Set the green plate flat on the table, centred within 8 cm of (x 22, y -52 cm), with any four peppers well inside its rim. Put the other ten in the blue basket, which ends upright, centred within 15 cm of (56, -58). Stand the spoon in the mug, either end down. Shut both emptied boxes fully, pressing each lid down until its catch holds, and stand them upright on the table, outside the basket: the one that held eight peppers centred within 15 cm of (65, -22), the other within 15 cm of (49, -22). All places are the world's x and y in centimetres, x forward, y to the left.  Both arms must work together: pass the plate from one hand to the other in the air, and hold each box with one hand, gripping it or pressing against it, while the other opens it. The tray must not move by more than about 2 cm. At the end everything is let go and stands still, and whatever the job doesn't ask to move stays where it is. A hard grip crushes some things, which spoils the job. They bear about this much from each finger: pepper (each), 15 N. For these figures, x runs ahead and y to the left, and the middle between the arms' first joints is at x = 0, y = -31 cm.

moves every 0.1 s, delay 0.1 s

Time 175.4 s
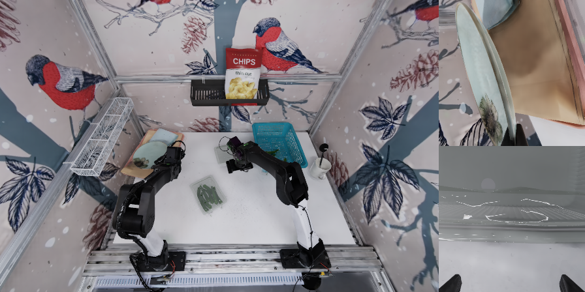C550 R525713379494598518597501526077 L421692376441558555539581457003

R501451484499502518484 L529460472509513505498
R502457488497503519484 L530466472509513504498
R502467487495503519484 L530471472508513504498
R500471487495502519484 L530474472508513504498
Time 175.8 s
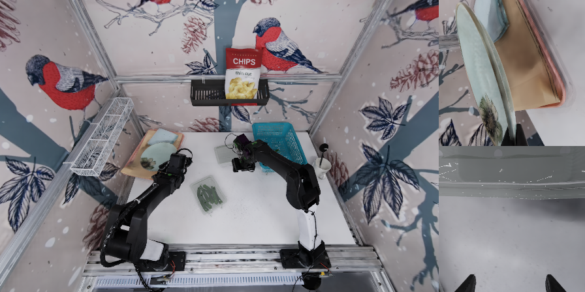C550 R526704376481597516596515523054 L432688369450558565532582452003

R498470486495502520485 L530474473509513504498
R497466488496501521491 L529474473509513503498
R496464489497501522500 L529474474509512502498
R496464488497501522500 L528475474509512502498
